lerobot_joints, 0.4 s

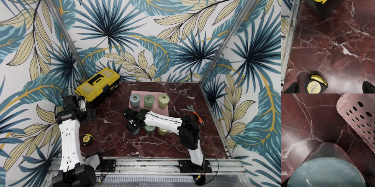R joints 61 118 96 -52 5 17, 235 90 72, 19 18 -96, 68 -73 0, 79. L joints 22 63 66 -65 6 10, 243 385 207, 45 9 -89, 19 -98 0, 89. Camera -97 59 880, 62 -1 -79, 0 -100 2
{"right_j1.pos": 60.9, "right_j2.pos": 118.4, "right_j3.pos": 96.0, "right_j4.pos": -51.9, "right_j5.pos": 5.5, "right_j6.pos": 16.6, "right_grip.pos": 88, "left_j1.pos": 22.2, "left_j2.pos": 63.2, "left_j3.pos": 66.5, "left_j4.pos": -65.4, "left_j5.pos": 5.9, "left_j6.pos": 10.4, "left_grip.pos": 99}

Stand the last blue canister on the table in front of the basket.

{"right_j1.pos": 60.8, "right_j2.pos": 119.0, "right_j3.pos": 96.8, "right_j4.pos": -52.2, "right_j5.pos": 5.4, "right_j6.pos": 16.5, "right_grip.pos": 42, "left_j1.pos": 22.2, "left_j2.pos": 63.2, "left_j3.pos": 66.5, "left_j4.pos": -65.4, "left_j5.pos": 5.9, "left_j6.pos": 10.4, "left_grip.pos": 100}
